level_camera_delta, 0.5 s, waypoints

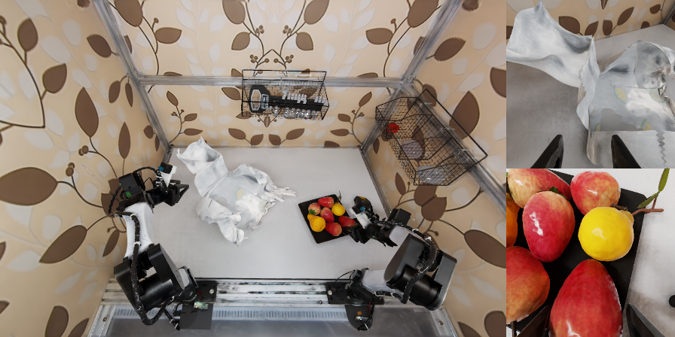R 421 853 369, -40 72 56, 82 1 57, 64. L -277 675 455, 50 48 72, 85 -10 -52, 41. Camera 890, 0 78 62, 100 0 0

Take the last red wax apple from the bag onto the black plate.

R517426478499500500501 L501500499499500500501
